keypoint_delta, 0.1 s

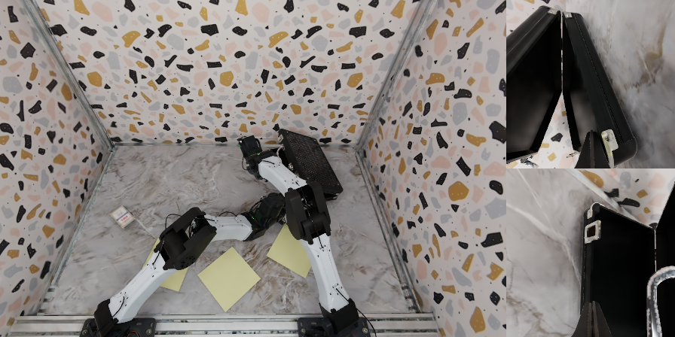R 90 803 683, 37 71 60, 79 -58 20, 0. L 169 845 548, 63 37 68, -22 93 -30, 0. Camera 887, 2 77 64, 100 -2 0

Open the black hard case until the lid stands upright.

R518498503500499503501499502 L498510499497509496499510497
